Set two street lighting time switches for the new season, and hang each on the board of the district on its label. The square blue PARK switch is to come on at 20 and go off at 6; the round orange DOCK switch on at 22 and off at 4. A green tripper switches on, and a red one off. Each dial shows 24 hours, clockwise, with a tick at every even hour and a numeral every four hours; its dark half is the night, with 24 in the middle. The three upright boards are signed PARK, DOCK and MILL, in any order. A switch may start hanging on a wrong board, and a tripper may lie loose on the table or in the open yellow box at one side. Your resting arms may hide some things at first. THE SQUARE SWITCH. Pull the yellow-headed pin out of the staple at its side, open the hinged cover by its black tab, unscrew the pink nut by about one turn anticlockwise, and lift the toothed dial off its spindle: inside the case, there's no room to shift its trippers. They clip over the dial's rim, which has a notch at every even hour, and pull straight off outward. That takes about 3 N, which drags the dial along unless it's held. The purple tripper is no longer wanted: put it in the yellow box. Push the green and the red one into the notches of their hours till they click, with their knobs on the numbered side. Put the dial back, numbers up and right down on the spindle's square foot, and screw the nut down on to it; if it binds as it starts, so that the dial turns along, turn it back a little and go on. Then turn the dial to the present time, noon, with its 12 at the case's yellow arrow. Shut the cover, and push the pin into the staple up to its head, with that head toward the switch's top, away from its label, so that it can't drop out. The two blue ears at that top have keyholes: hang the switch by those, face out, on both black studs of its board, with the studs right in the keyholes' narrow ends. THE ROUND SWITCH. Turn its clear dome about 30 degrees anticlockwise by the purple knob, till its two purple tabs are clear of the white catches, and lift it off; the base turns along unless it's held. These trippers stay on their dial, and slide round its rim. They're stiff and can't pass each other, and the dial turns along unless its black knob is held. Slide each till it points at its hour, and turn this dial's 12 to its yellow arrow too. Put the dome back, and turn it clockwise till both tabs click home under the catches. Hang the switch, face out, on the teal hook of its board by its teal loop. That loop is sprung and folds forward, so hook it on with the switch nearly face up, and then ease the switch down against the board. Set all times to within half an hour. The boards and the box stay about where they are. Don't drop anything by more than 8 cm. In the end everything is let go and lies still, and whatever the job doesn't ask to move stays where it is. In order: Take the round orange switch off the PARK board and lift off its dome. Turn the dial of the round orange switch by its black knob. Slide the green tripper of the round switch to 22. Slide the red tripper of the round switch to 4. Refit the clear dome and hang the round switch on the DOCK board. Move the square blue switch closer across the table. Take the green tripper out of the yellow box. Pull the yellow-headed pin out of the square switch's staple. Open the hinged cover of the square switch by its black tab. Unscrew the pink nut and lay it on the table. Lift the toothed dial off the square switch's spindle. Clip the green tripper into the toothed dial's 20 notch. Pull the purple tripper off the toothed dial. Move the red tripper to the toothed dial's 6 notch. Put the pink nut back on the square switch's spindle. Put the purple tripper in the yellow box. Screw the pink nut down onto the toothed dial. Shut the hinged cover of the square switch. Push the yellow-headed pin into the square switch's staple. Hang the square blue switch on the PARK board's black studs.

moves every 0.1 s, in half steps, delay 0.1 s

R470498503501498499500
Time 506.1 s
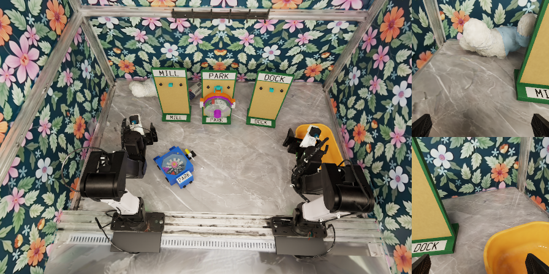C559 R599714383517517597597513481092 L430719396487527595599504513092

R441498505
R420496507501496496500
R421496509
R431492510504506496500
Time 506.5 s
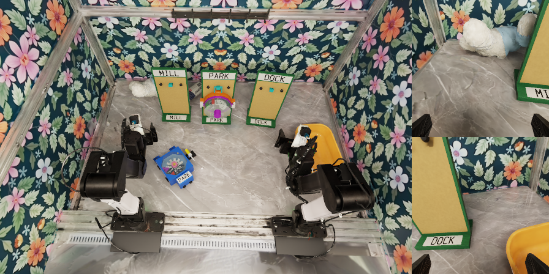C559 R588715384511517598599511487092 L430719396487527595599504513092

R434488512506508497500
R434484512506508497490
R434480512508510497490
R434482512507510498495
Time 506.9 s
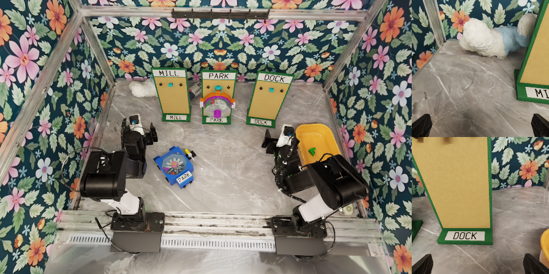C559 R574715385508517598599508490086 L430719396487527595599504513092

R432488511506508497491
R431488510506508497491
R431490510504508498494
R428492510504506498490
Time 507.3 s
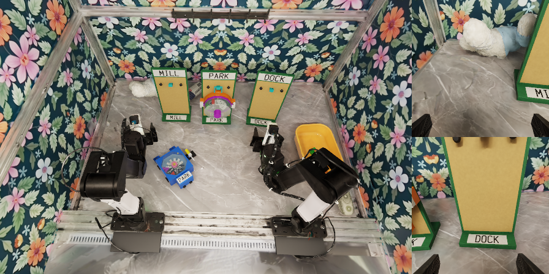C559 R560714387507514599600506492074 L430719396487527595599504513092

R427494511503506497491
R427498508501506496495
R424498509500504494491
R422500507500504494491
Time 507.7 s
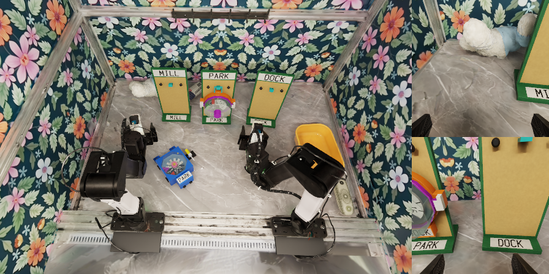C559 R546712389505512599600505494063 L430719396487527595599504513092

R425502507500504492495
R422504507500504492500
R422506507498502490500
R427504506498502490500
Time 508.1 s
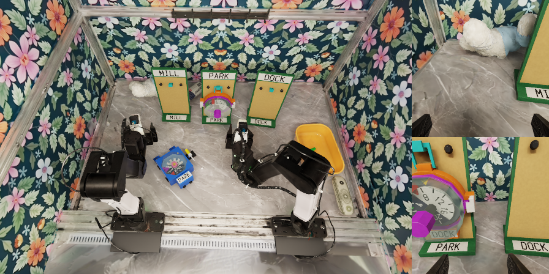C559 R532711390504510599600504496057 L430719396487527595599504513092

R451506503498502490500
R459508503498504490500
R465510503498504490500
R460506502500502492500
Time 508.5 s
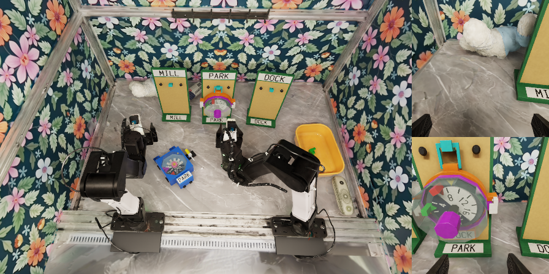C559 R523711391503510599600502496057 L430719396487527595599504513092

R463506501498500493500
R470506500498502493500
R475506501498502493500
R477506501498502493500
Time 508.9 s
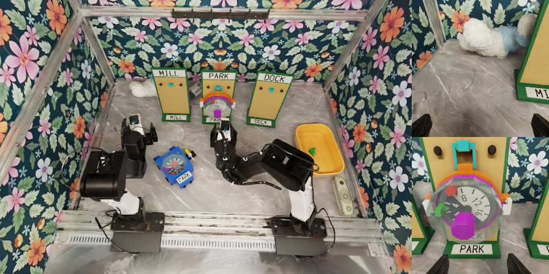C559 R518711392503509600600502497057 L430719396487527595599504513092

R479508499498502493500
R479506499498502493500
R479508499498502493500
R483508498498502493500
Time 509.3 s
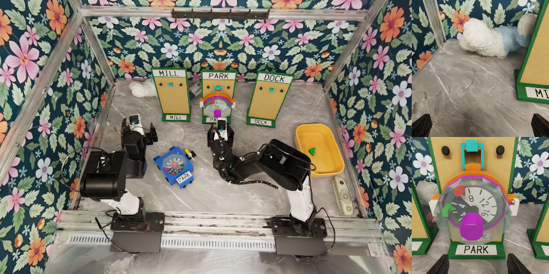C559 R515711392503509600600501497057 L430719396487527595599504513092

R489508498497502494500
R494508497
R496506499
R494504497
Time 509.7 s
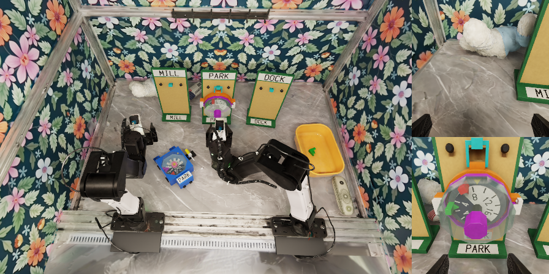C559 R514712392503510600600499497057 L430719396487527595599504513092

R494502497
R496502499
R499504499
R500504500
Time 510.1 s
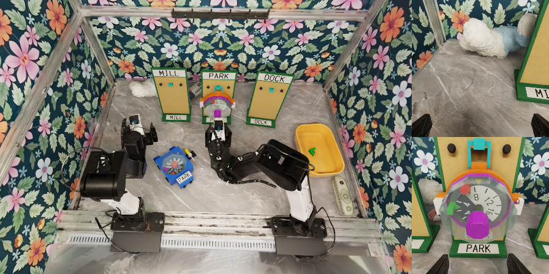C559 R513711392503510599600499497057 L430719396487527595599504513092

hold
hold
hold
hold
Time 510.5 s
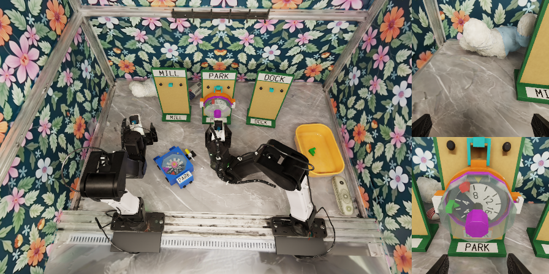C559 R513712392504510599600498496057 L430719396487527595599504513092

R499500518
R499498537
R499498554
R501500561
R504502558
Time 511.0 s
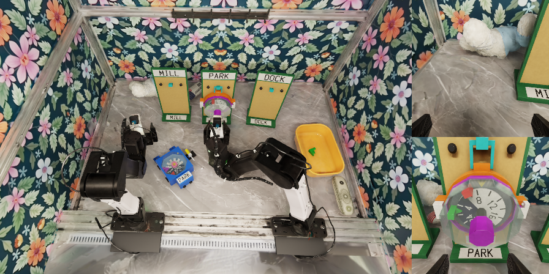C559 R512711397505509599600499495057 L430719396487527595599504513092

R500504550500496497500
R497506538
R497506533
R498504523
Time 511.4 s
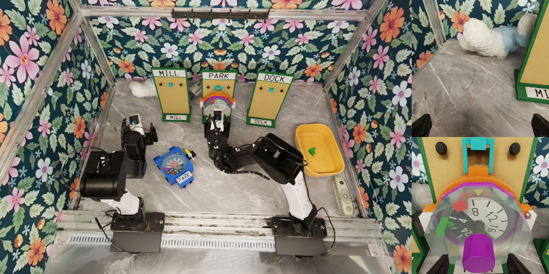C559 R513712404506509599600499494057 L430719396487527595599504513092

R498500514
R500500508
R500500508
R502500507
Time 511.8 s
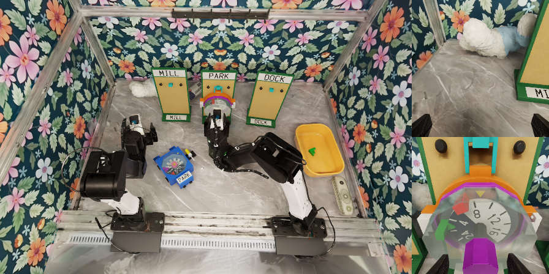C559 R512712405505509599600499495057 L430719396487527595599504513092

R502500507
R502500507499498499460
R502500504499500499460
R499498501500500500462
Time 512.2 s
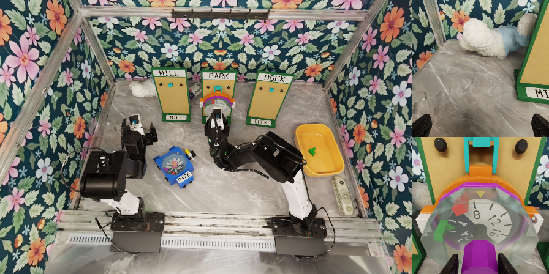C559 R513712406504510599600498496034 L430719396487527595599504513092

R499498501500500500471
R499498501500500500471
R499498501500500500470
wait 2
R500492497489500500490
R498488493477500501490
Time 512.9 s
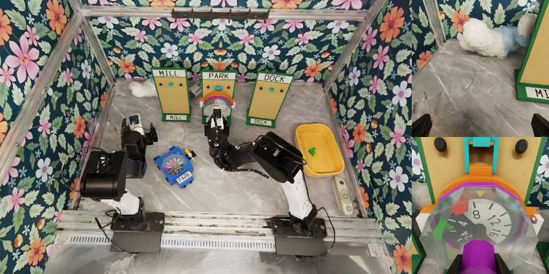C559 R513712406505510599600498496030 L430719396487527595599504513092

R498482487469498501490
R499478480463498501490
R500474476462498503490
R502472474461500504490
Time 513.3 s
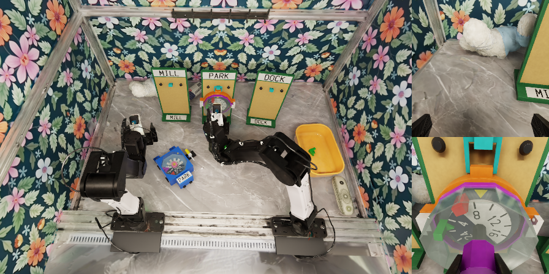C559 R512710406505523597600497495030 L430719396487527595599504513092

R503470476463500504490
R505468474463500504490
R505464474463500504490
R503462473465498506490
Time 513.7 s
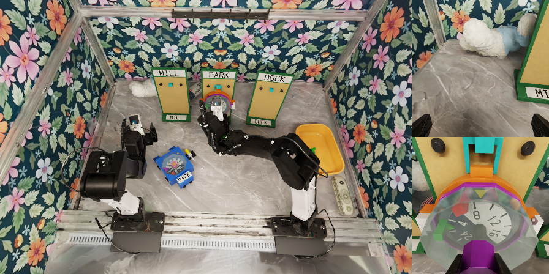C559 R512707404506540591600496495030 L430719396487527595599504513092

R503458476466498507490
R505456477469500507490
R505462483478500507490
R507470487489500506490
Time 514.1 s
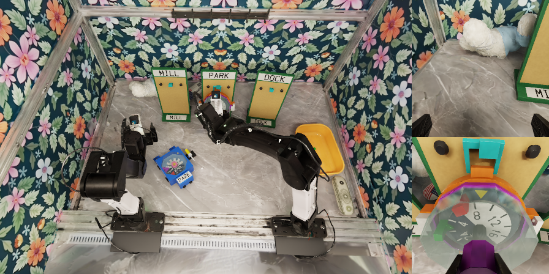C559 R511703401505556583600496497030 L430719396487527595599504513092

R505478494497502506490
R505480494502504504490
R505480494502504504490
R506480497503504506490
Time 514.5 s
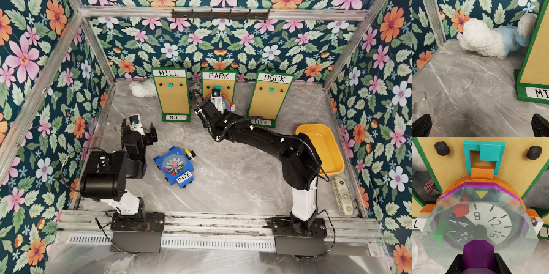C559 R511702400504560580600496498030 L430719396487527595599504513092

R506480497503504506490
R506482497504502504490
R506482497
R503482500
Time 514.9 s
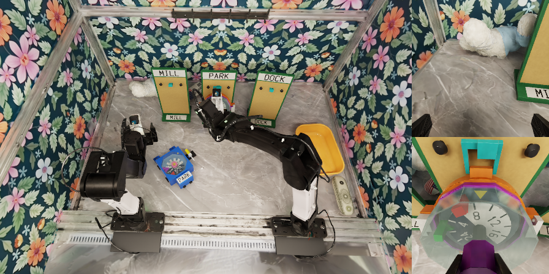C559 R512702400504561579600497497030 L430719396487527595599504513092

R503484503506502503490
R502484504506502503490
R500486506506502503490
R499486504506502503490
R500488506506502503490
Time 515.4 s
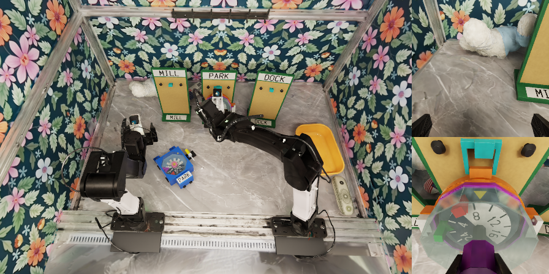C559 R512701399504561579600497497030 L430719396487527595599504513092

R500488506506502503490
R500490506
R499492504
R502494504
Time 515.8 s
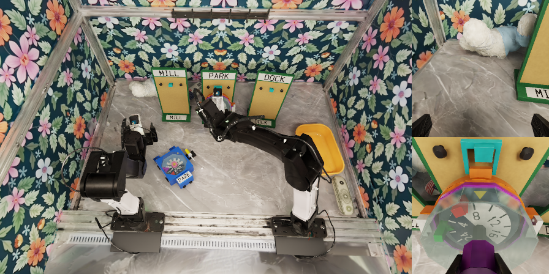C559 R512701399503560580600498497030 L430719396487527595599504513092

R502496504
hold
hold
hold
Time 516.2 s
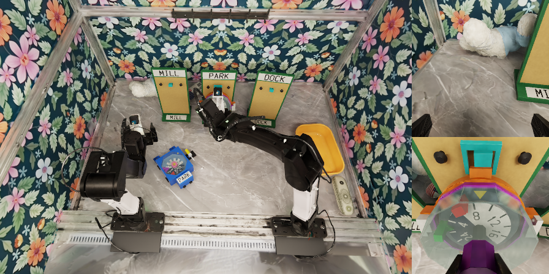C559 R512700400504559581600499497030 L430719396487527595599504513092

hold
hold
hold
hold
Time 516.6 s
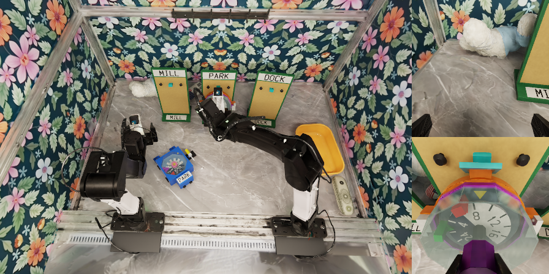C559 R512700400504558581600499496030 L430719396487527595599504513092

R499502483 L526498486500504500500
R499502469 L553498472497508500500
R501502457 L576494462497512500500
R499502463 L554490471
R497502459 L547496470499502499500
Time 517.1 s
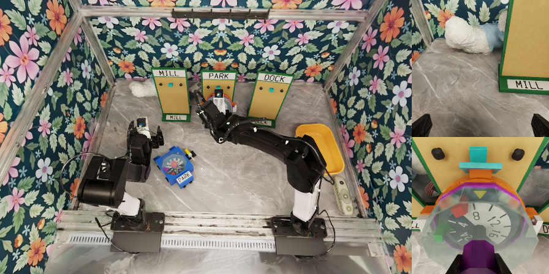C559 R513699397504559581600499496030 L440718393494528596600504505092

R503506456497502500490 L551504465496502499500
R508508447496504499490 L565502456496504499500
R507508457496504499490 L545498469
R520512464487506499490 L540498469496498499500
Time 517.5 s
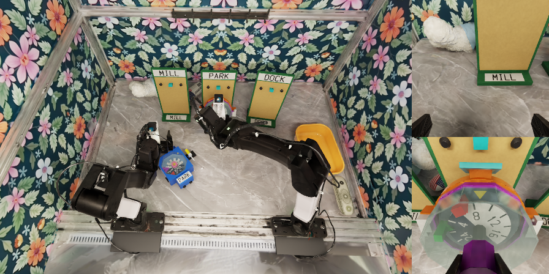C559 R512699391503559581600500497030 L451717387501528596600504498092

R536520470479508502490 L545504466494498500500
R548526468470510503490 L562502459494502500500
R537526472473508502490 L543502469
R540530472469508504490 L537502472497498500500
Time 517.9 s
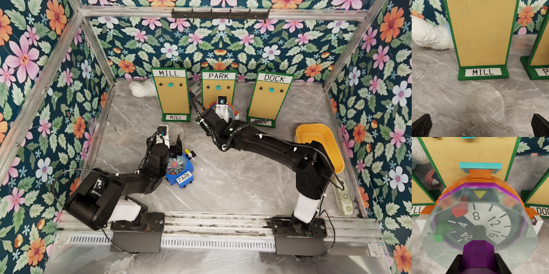C559 R516699387505564577600501493030 L462717381506530595600504492092

R538532470466506504490 L544498470497498500500
R541532467463506507490 L564494464499502499500
R531522472469506507490 L547490476
R530522471468506508490 L544486478501498496500
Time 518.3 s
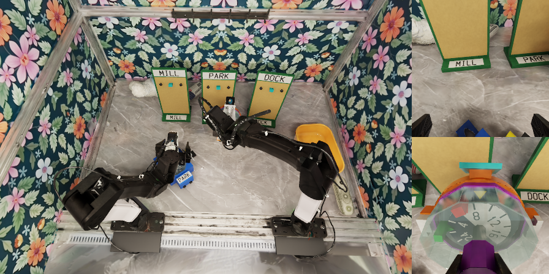C559 R522702385507573568599502488030 L472719375511533594599505486092

R531524469465506508490 L550492475500498497500
R536524467462506509490 L567496469499502499500
R529516472469506507490 L550498478
R527514468468504508490 L546500480499498499500
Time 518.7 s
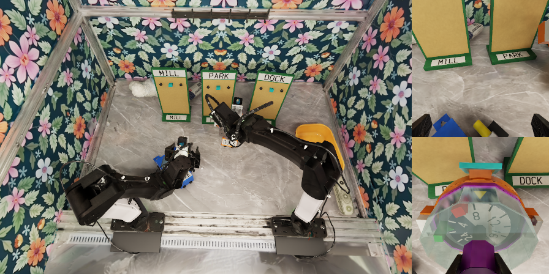C559 R528705383508581558598503483030 L482719370516533593598505481092

R528516466466504510490 L550502475500498497500
R534520463462506511490 L568506468500502497500
R527516468468506508490 L551502477
R528518464465506508490 L549504480500498497500
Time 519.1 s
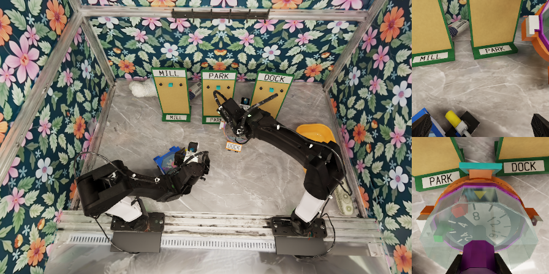C559 R534706380507587548597504478030 L492721364520535592597505476092

R528518461464504510490 L553506478500498497500
R534520458459506511490 L570512469500502497500
R527516462465504508490 L551508477
R527518459462504509490 L549510477500500497500
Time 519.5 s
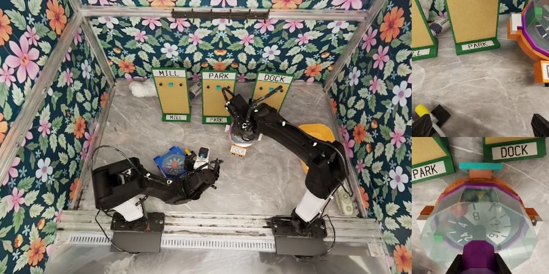C559 R540708378506593537596505473030 L502723359524536590596504472092

R525518458461502510490 L553512475500500497500
R531520455457504512490 L571520468499504499500
R524520457462502509490 L553516475
R524522454459502509490 L549516477500502500500
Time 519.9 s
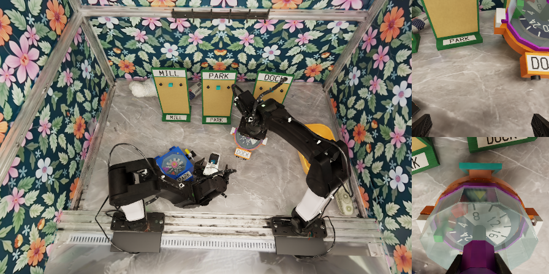C559 R546709377504596527594505467030 L512726354529537589595503468092

R524522451458500510490 L553518475501502499500
R529524448454502512490 L568524468500504500500
R522524452458500510490 L553516475
R522528450456500509490 L553514475500502497500
